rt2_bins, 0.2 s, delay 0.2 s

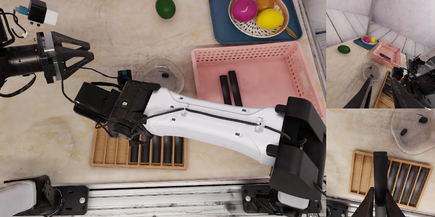R 188 89 108, 26 11 -96, 16 -98 -7, 20. L 305 178 248, 31 -93 -22, -86 -37 36, 33. Camera -5 16 710, 36 -2 -93, -1 -100 1

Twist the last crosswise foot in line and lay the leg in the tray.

0 123 134 112 128 128 129 255 128 128 128 128 128 128 168
